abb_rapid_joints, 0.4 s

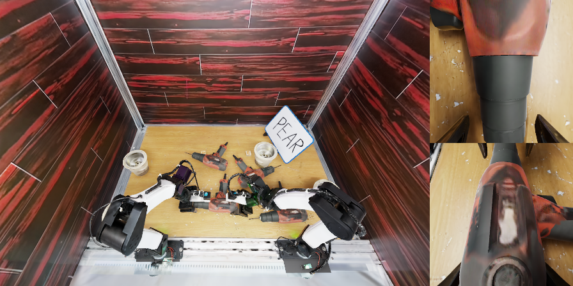R joints 42 90 30 8 -32 -34, 180 -18 31, 2 74 -67, 100 -3 -1, 68. L joints -22 80 37 -37 21 70, 194 163 30, 1 -38 -92, -100 6 -3, 69. Camera -134 62 897, 63 0 -78, 0 -100 -1
T_ROB_R: MoveAbsJ [41.9,89.8,30.4,7.9,-32.2,-33.6], vmax, fine, tool0;
T_ROB_R: g_MoveTo 68.3;
T_ROB_L: MoveAbsJ [-21.8,79.8,37.3,-37.4,20.7,70.4], vmax, fine, tool0;
T_ROB_L: g_MoveTo 68.6;

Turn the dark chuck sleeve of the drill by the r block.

T_ROB_R: MoveAbsJ [41.9,89.7,30.4,7.8,-32.0,-33.6], vmax, fine, tool0;
T_ROB_R: g_MoveTo 27.0;
T_ROB_L: MoveAbsJ [-18.0,97.6,52.9,-57.9,27.5,76.2], vmax, fine, tool0;
T_ROB_L: g_MoveTo 69.5;
